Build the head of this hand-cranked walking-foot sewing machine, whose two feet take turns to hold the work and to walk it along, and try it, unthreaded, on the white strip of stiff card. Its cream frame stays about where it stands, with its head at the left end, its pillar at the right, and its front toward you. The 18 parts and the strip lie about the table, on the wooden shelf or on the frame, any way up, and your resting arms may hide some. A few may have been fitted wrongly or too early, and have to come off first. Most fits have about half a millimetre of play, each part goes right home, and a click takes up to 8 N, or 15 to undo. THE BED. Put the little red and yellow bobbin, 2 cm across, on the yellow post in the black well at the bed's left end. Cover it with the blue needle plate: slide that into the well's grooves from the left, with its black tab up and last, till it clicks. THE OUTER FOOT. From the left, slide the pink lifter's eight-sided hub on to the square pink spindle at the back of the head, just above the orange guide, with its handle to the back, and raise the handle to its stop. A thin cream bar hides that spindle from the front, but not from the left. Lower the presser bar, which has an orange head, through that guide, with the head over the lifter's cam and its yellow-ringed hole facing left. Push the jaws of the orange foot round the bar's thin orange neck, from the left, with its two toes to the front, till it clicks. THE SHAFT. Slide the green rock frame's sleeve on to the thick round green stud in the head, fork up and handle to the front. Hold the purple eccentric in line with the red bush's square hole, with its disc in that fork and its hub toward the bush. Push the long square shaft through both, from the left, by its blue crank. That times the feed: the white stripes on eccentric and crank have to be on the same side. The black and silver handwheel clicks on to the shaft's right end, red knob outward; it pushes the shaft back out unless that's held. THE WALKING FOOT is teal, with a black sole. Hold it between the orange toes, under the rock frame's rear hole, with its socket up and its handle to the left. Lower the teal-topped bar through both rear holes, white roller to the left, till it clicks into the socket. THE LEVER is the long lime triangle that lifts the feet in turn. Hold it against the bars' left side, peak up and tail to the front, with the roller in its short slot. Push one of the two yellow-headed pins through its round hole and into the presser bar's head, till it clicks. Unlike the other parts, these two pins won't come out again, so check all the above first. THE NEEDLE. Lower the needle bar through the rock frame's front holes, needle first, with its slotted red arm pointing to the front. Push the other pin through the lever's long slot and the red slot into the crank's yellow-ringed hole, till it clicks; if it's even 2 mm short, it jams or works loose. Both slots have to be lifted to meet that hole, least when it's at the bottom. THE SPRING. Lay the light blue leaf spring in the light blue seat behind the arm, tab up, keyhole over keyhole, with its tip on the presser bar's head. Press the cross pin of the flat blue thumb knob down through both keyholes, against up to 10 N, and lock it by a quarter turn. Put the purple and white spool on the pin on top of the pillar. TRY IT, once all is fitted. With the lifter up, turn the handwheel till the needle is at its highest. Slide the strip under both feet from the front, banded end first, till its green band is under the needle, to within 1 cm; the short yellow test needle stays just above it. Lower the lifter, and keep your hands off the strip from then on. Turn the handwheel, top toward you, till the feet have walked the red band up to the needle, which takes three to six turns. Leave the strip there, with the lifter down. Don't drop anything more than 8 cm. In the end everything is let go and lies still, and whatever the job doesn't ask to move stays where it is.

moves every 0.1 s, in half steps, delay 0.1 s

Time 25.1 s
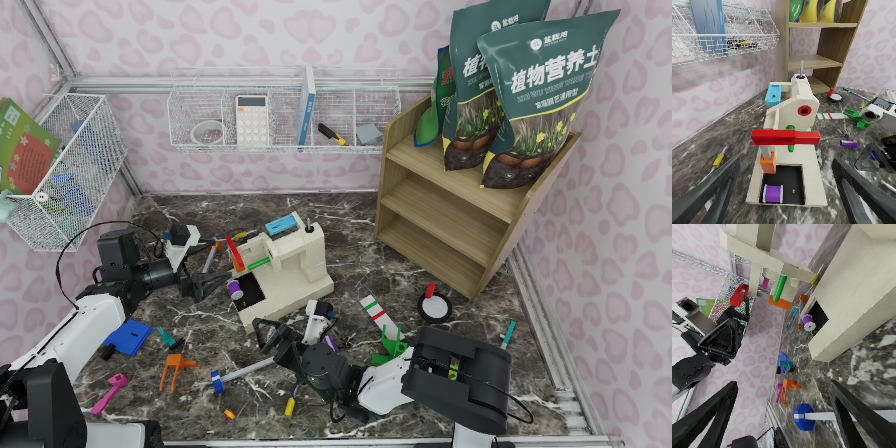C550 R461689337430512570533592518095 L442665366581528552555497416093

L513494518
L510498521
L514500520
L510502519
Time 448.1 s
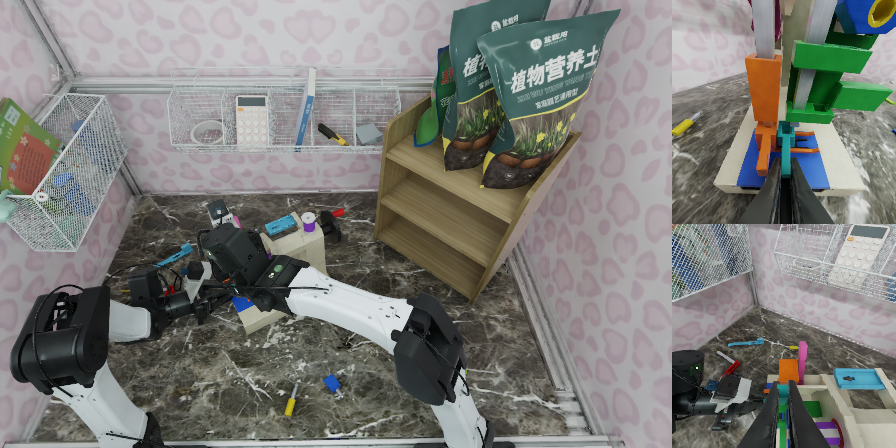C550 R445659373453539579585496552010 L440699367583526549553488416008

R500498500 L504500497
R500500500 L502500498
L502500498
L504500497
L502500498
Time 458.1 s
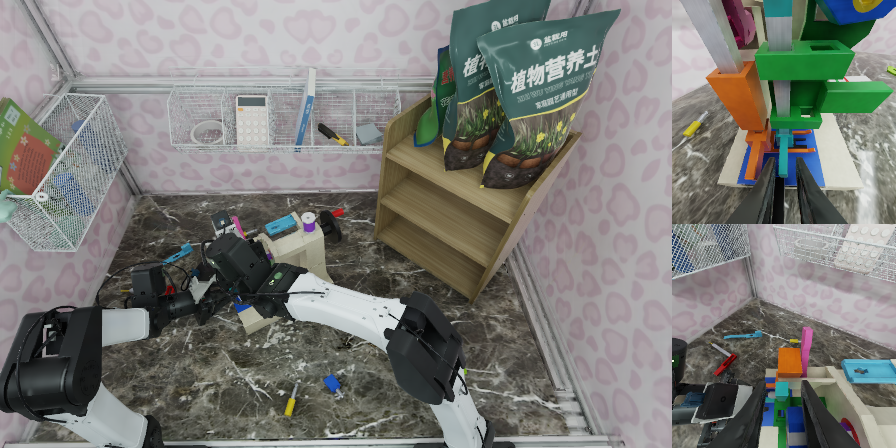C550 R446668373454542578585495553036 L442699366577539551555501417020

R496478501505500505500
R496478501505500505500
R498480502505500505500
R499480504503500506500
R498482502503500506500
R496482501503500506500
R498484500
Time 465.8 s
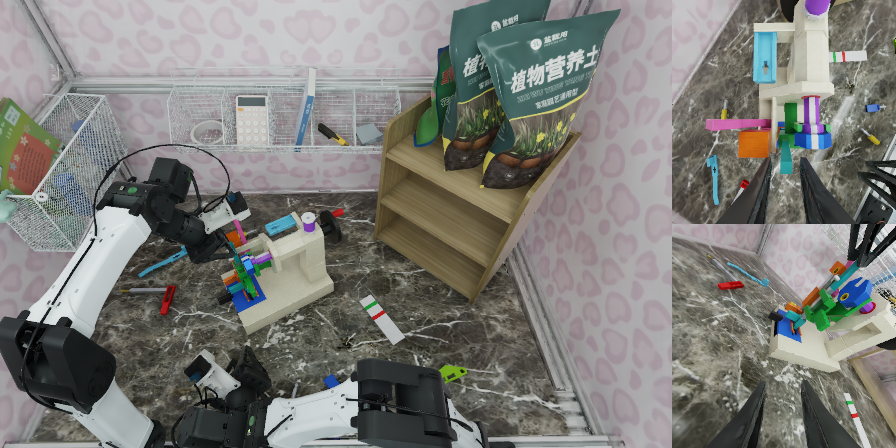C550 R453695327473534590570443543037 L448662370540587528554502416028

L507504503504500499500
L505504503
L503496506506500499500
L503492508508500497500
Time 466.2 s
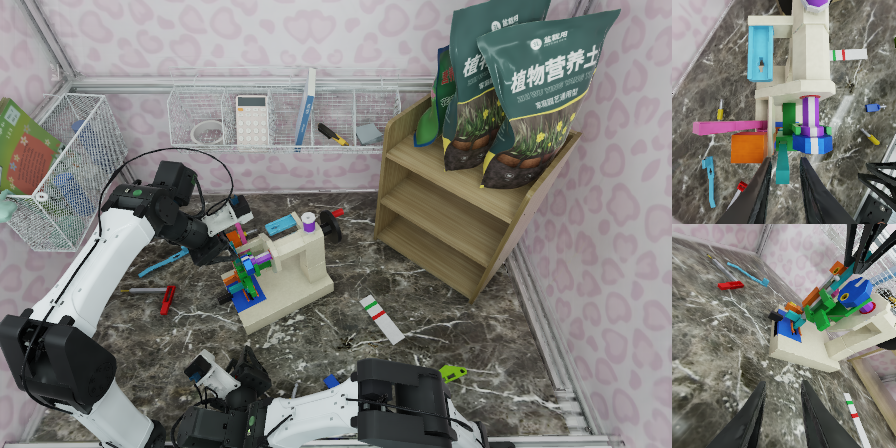C550 R453695327473534590570443543037 L449665369540588526554500416028

L501490508508500499500
L501490506508500499500
L501488506508500499500
L501488506508500499500
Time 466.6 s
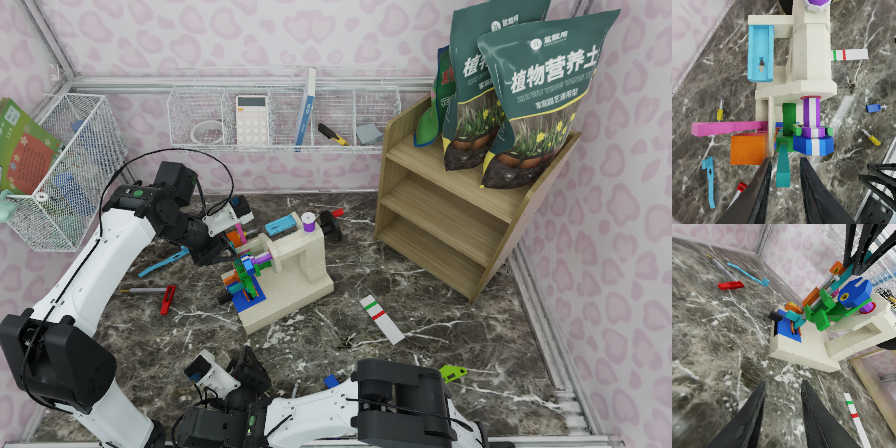C550 R453695327473534590570443543037 L449665369540588527554501416028

L501488504506500499500
L501492504
L500496502
hold
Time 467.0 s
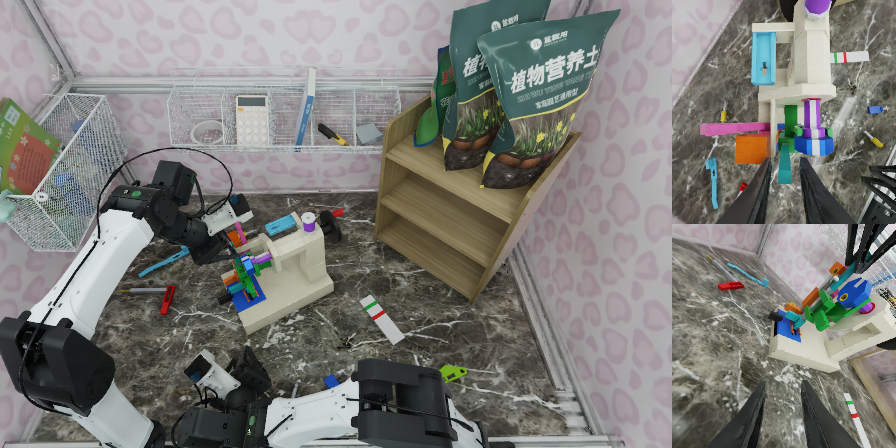C550 R453695327473534590571444543037 L449664370540587529554502416028

hold
hold
hold
L500500500500500500472
L500500500500500500472
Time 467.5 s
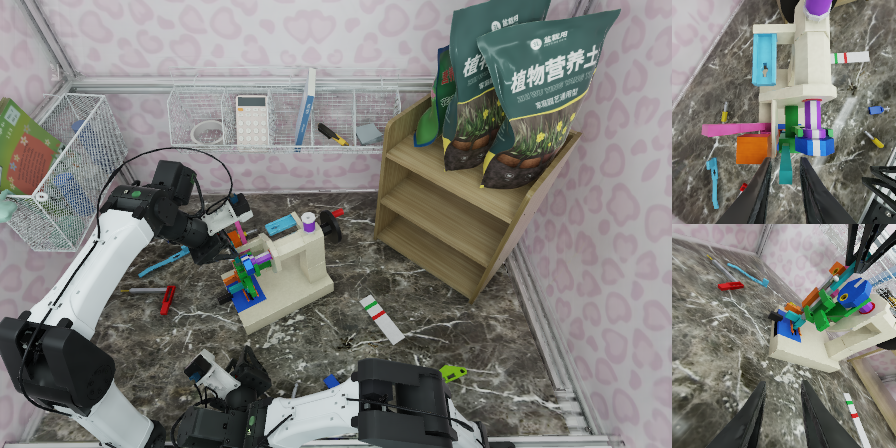C550 R453695327473534590571444543037 L449664370541587529554503416019

L500500500500500500490
L500500500500500500491
L500500500500500500491
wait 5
L497510494496500503491
L492520491491500506491
L492528487487498506491
L489538484483498509491
L487546482480498512491
L484554479478498512491
L482550479478498512491
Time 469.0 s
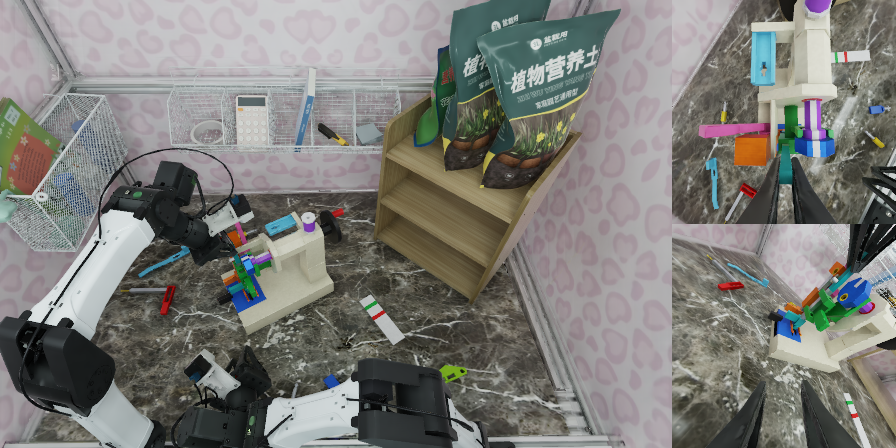C550 R453695327473534590571444543037 L450664370540587529554503416010

L482556477474498513491
L481562473472498513491
L479566473470498516491
L479566475470498516491
L479570473468498516491
L478576471466498516491
L476582470464498517491
L476582470464498517491
L478582469464498517491
L478582469464498517491
L478582469464498517491
L478582469464498517491
L478582469464498517491
L476582470464498517491
L476582470464498517491
L484560479474498513491
L489538486483498509491
L495516495492500503491
L500496502502500500491
L500498500500500500514
L498500500500500500514
L498500500500500500511
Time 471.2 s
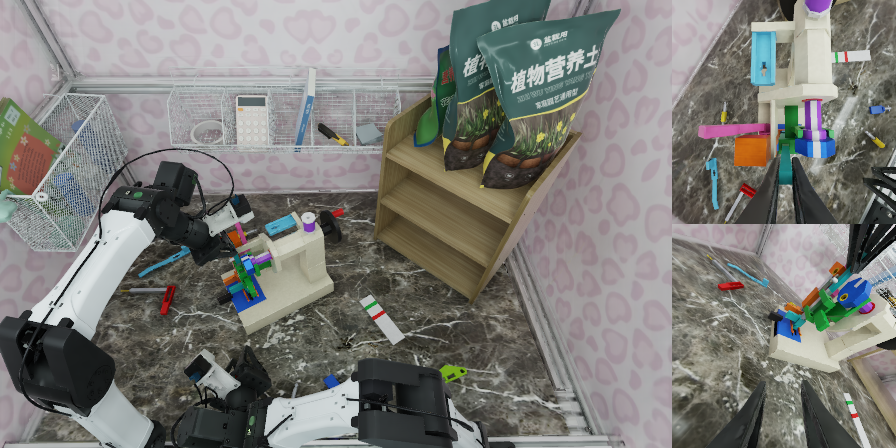C550 R453695327473534590571444543037 L450664370540587529554503416017

hold
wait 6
R497512496489488496500
R495522493478478492500
R497528494469468487500
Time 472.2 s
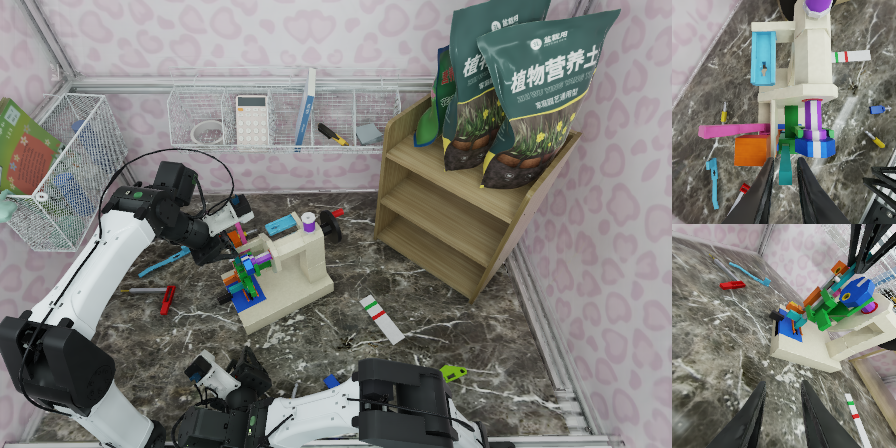C550 R453696326471536588569444546037 L450664370540587529554503416022

R497528494463464486500
R511524502459464485500
R518524501456462484500
R533518500454464482500
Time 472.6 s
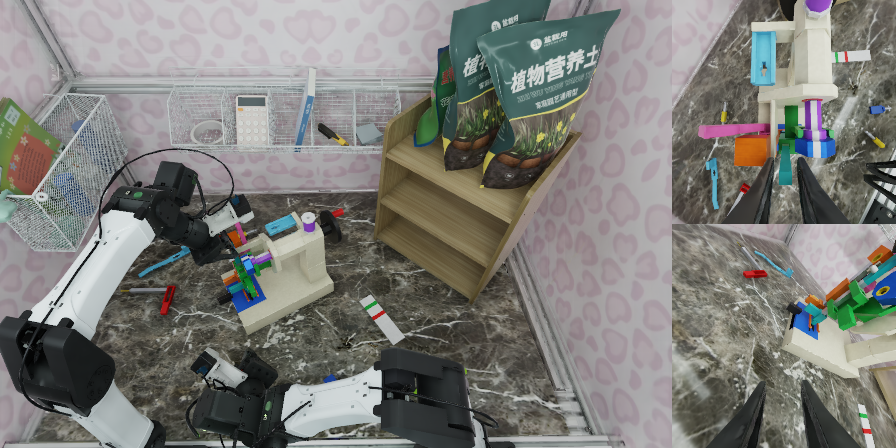C550 R454698326460552576559451564037 L450664370540587529554503416022

R543512500450466483500
R558500504446472485500
R570492505445478488500
R556500496457484490500
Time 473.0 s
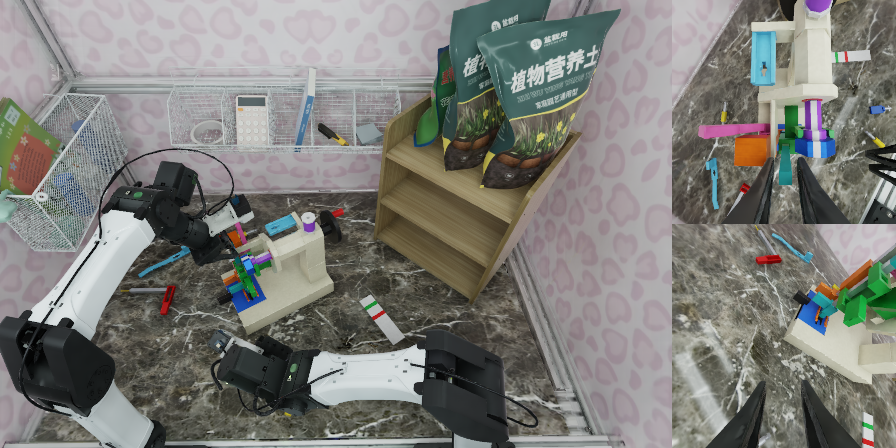C550 R461696329454568557549466580037 L450664370540587529554503416022

R556496494460490493500 L500500498
R558492495462496495500 L499502494498500500500
R565478502461500497500 L501502492
R572460513466510502500 L492492487496500501500
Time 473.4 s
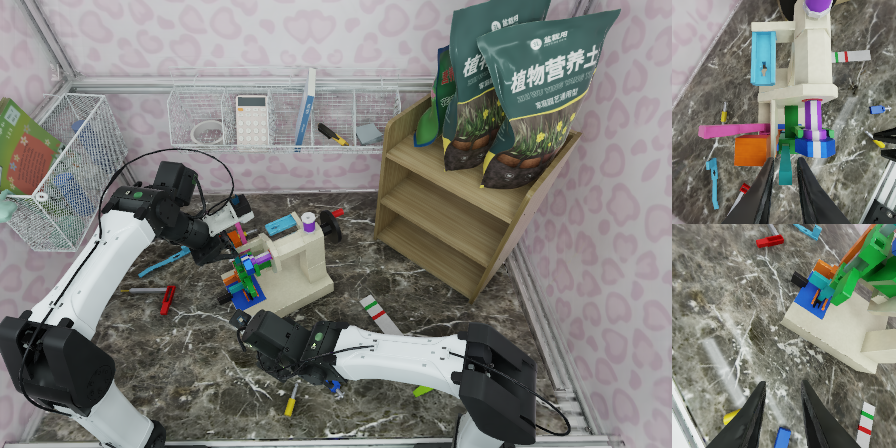C550 R470693330454578543548481586037 L450664370540587529554503416022

R568452514470514505500 L485484483494500503500
R565448510473518509500 L480474477492500503500
R546464506477514506500 L481474483
R561458511479522508500 L479456498504496501500
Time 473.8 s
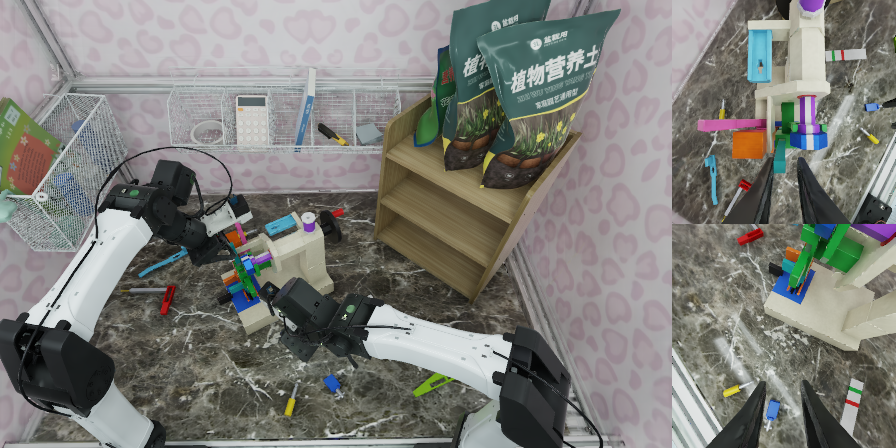C550 R482685334455581538556492582037 L449662368540588528554502416022

R579448518480532512500 L481442510513494502500
R588446523484536513500 L513438524520494500500
R579446522490536512500 L540450531524494500500
R566460514492532510500 L563466535524494498500
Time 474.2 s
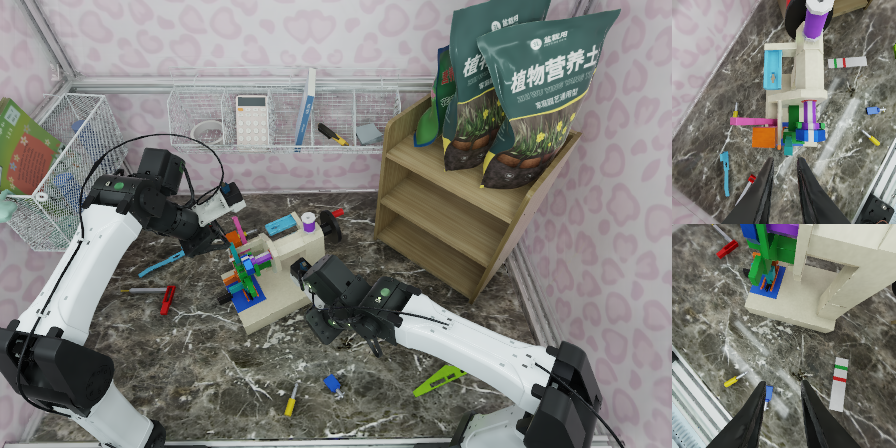C550 R494677338457580541570501572037 L448654370539585534555508417022

R547478510491524504500 L557474534520494496500
R552480515494526503500 L560480530515492495500
R558476518499530504500 L567488522511494494500
R567470522501534506500 L578492516509496494500
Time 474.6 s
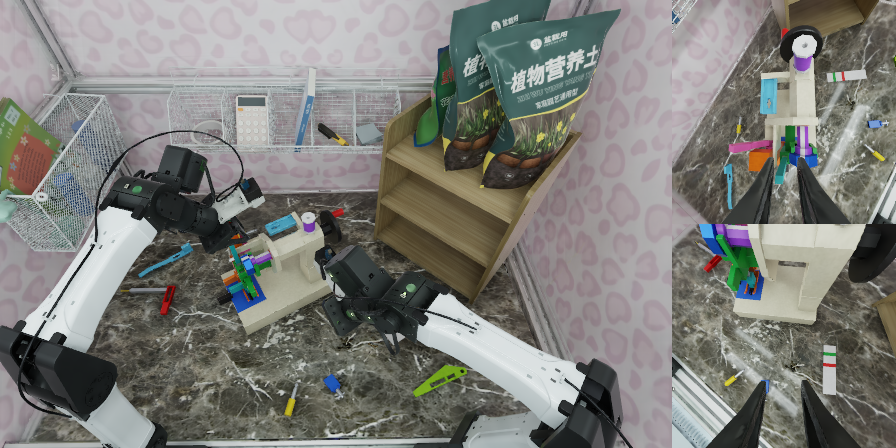C550 R502673340459579545578505562037 L459651371541582540554513417022

R573472523505536505500 L587502506503496495528
R577482522505538503500 L584514505497496496528
R577492520504536499500 L580522506493494497515
R579500518504538497500 L579528500491494498500
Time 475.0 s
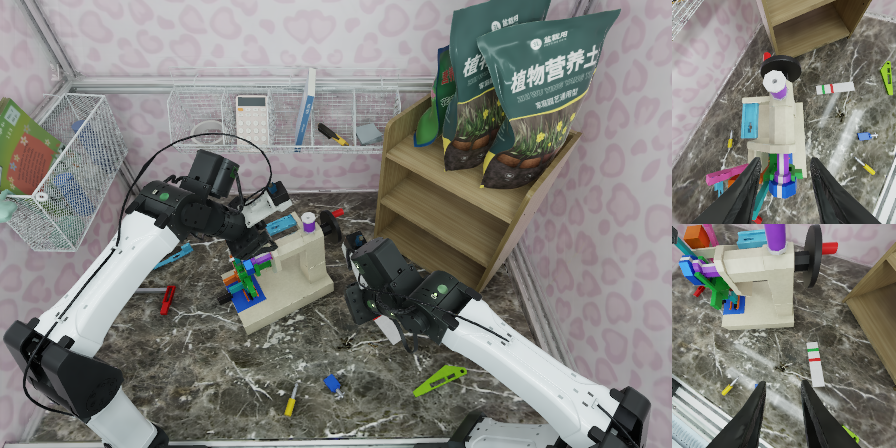C550 R512667343464575556588507548037 L472651368544581538552512415049

R579500520504538497500 L578530494491494498500
R579502518504538497500 L577530490492494499500
R581502520506538497500 L575536488490492502500
R581504520505538495500 L573542487488490502500
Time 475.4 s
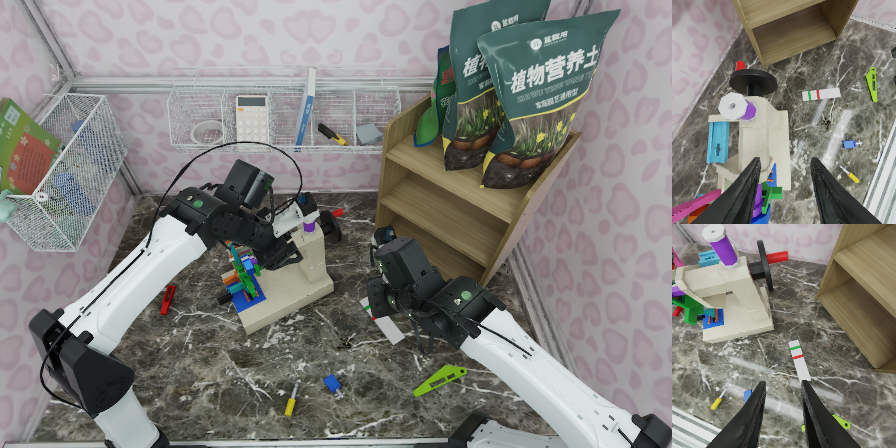C550 R524665346474572564595507531037 L485656363545583533550507414050

R579504518507536495500 L571544487489490504500
R579504520507538495500 L568544485489490504500
R581506518507538495500 L568548483491488506500
R579502520509536494500 L566548482491488506500
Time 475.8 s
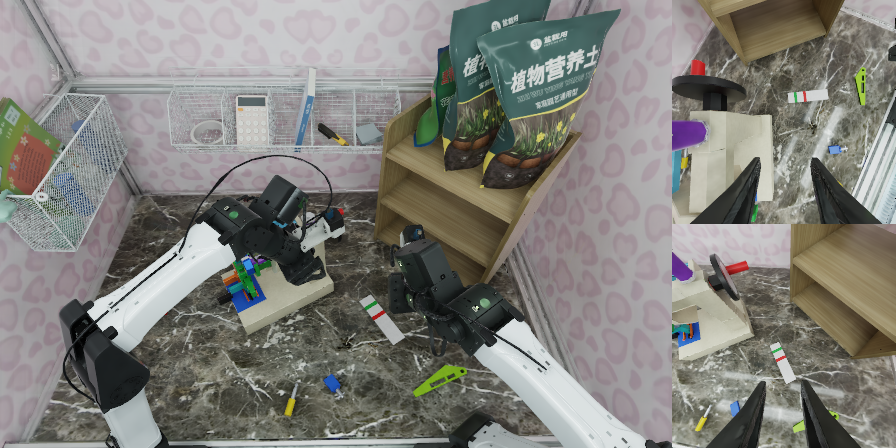C550 R536665348487569571599505514037 L496662357543587526550501414050

R579502522509536494500 L566550482493488505500
R579502522511536494500 L566556482493486507500
R577502522511536494500 L565556486495486507500
R579504520511536492500 L566558484497486507500
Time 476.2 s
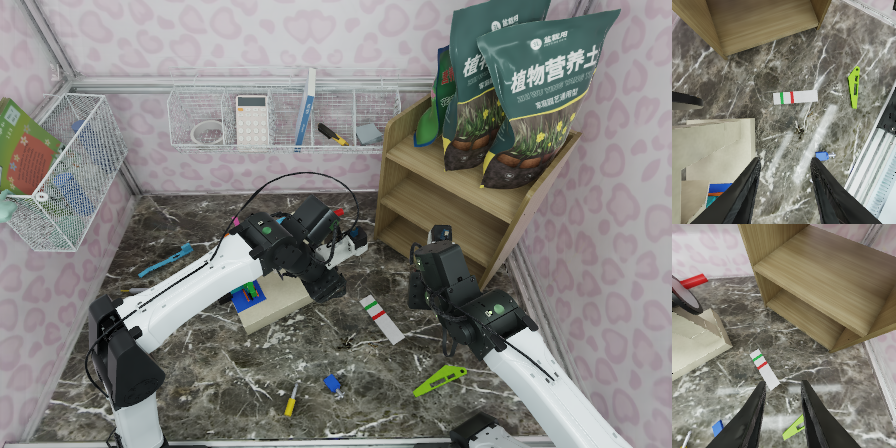C550 R548665349501566575600502496037 L506670351539589522552498414050

R581502522510536490500 L568558485501486504500
R581502520508536490500 L569554487503486504500
R585504519508536490500 L571558487505486503500
R586506517506536489500 L571562487505486503500
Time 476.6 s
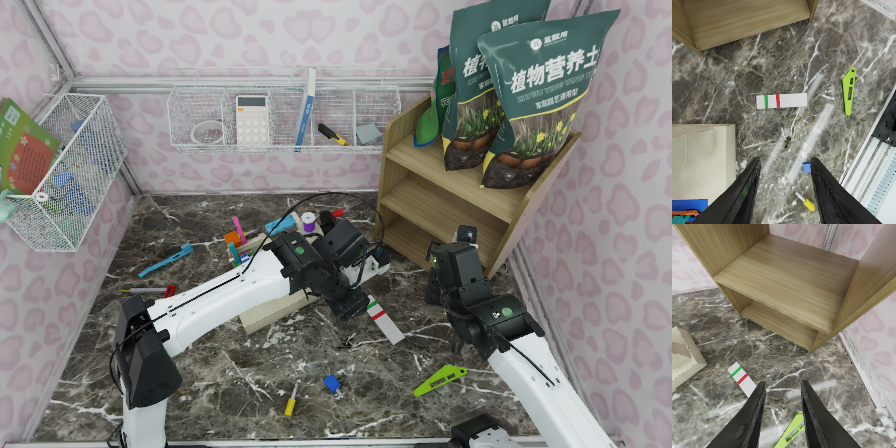C550 R561666351517563575598499479037 L516678345536591520553498416050

R588508514506534487500 L571560487504488501500
R587510510504532487500 L575556486506490499500
R591512508501532486500 L577552486508490497500
R591512506499532486500 L579548486509490496500
